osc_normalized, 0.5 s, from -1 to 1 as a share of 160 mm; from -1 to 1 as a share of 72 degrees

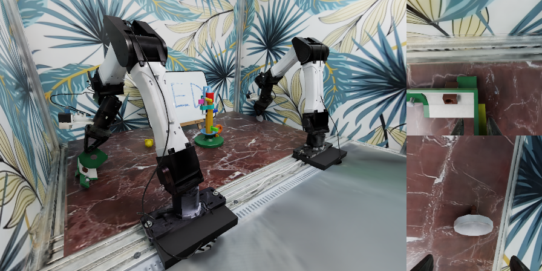R 407 -471 77, 37 -33 -87, 16 -90 41, 69. L 380 467 83, 2 57 -82, 100 -3 1, 20. Camera -301 462 349, 77 -53 -36, -57 -82 0

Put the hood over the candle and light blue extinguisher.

[0.000, 0.000, 0.000, 0.000, 0.000, 0.000, -0.49, 0.010, 0.002, -0.001, 0.002, -0.006, -0.001, 1.00]
